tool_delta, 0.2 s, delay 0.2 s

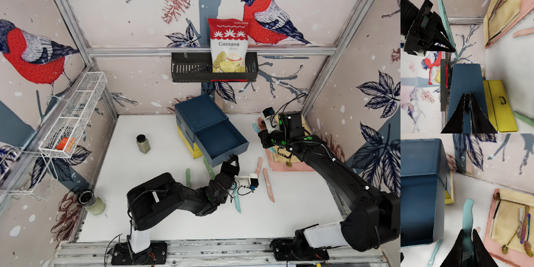R 265 649 534, -27 65 71, 93 0 36, 17. L 149 695 442, 43 3 90, -2 100 -2, 7. Camera 883, 0 77 64, 100 -1 0

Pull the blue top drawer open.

R500500500500500500483 L505497492501502500527
